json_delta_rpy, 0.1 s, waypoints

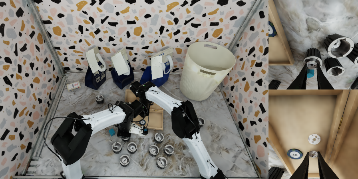R 383 -14 16, -1 0 -100, 99 -12 -1, 23. L 242 86 52, 2 0 -100, -99 12 -2, 23. Camera -109 53 868, 63 -1 -78, 0 -100 2

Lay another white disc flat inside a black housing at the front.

{"right": {"position": {"x": 1.4, "y": -2.6, "z": -8.6}, "rotation": {"roll": -0.7, "pitch": 0.0, "yaw": 0.0}, "grip": 0.16}, "left": {"position": {"x": -1.1, "y": 0.5, "z": -1.7}, "rotation": {"roll": 0.1, "pitch": 0.1, "yaw": 0.0}, "grip": 0.14}}
